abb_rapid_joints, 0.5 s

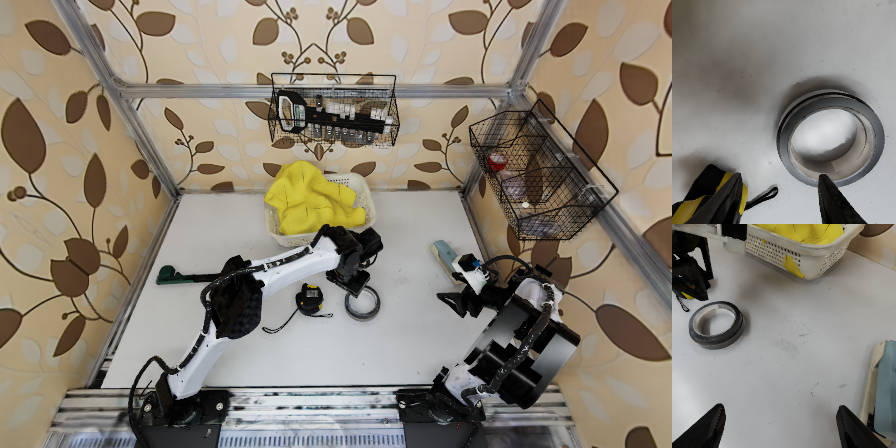R joints -45 83 50 -59 -57 -92, 253 -355 137, 56 62 -55, 74 -68 -2, 77. L joints -56 134 121 -70 -4 -19, 288 -94 77, 13 -7 -99, -58 -82 -1, 53. Camera -125 -55 859, 63 0 -77, -1 -100 0
T_ROB_R: MoveAbsJ [-44.9,83.0,49.6,-58.5,-57.1,-92.4], vmax, fine, tool0;
T_ROB_R: g_MoveTo 76.6;
T_ROB_L: MoveAbsJ [-55.8,134.5,120.7,-70.0,-4.0,-19.5], vmax, fine, tool0;
T_ROB_L: g_MoveTo 52.9;

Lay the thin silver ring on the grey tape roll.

T_ROB_R: g_MoveTo 78.1;
T_ROB_L: MoveAbsJ [-55.9,132.5,122.1,-71.5,-4.1,-20.1], vmax, fine, tool0;
T_ROB_L: g_MoveTo 54.1;
